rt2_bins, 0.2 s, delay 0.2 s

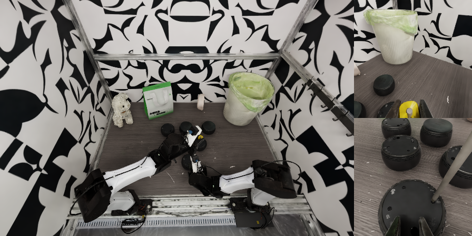R 201 -12 57, 83 27 -48, 32 -95 2, 22. L 251 -39 269, 53 -83 -17, -84 -53 0, 23. Camera -129 98 898, 63 -3 -78, -2 -100 2

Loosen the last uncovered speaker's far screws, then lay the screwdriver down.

0 128 128 128 128 128 128 196 124 124 133 128 123 127 255
